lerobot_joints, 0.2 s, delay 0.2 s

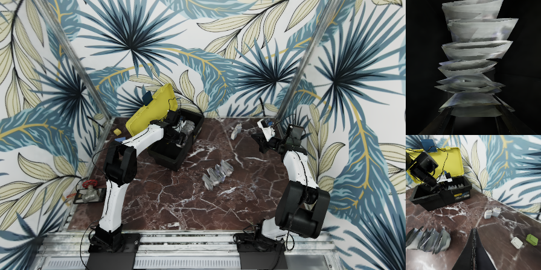R joints -20 85 61 -16 -54 -35, 401 -301 235, 69 62 -38, 67 -74 0, 0. L joints -25 131 109 -40 0 -1, 504 70 77, 41 -20 -89, -42 -91 0, 57. Camera -118 -58 894, 62 -1 -78, -1 -100 0
{"right_j1.pos": -20.1, "right_j2.pos": 84.9, "right_j3.pos": 60.8, "right_j4.pos": -16.3, "right_j5.pos": -54.2, "right_j6.pos": -35.2, "right_grip.pos": 0, "left_j1.pos": -25.0, "left_j2.pos": 130.9, "left_j3.pos": 109.2, "left_j4.pos": -40.4, "left_j5.pos": -0.2, "left_j6.pos": -0.6, "left_grip.pos": 61}

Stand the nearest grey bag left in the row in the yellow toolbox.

{"right_j1.pos": -20.1, "right_j2.pos": 84.9, "right_j3.pos": 60.8, "right_j4.pos": -16.3, "right_j5.pos": -54.2, "right_j6.pos": -35.2, "right_grip.pos": 0, "left_j1.pos": -25.0, "left_j2.pos": 131.7, "left_j3.pos": 110.7, "left_j4.pos": -40.1, "left_j5.pos": -0.1, "left_j6.pos": 0.0, "left_grip.pos": 43}
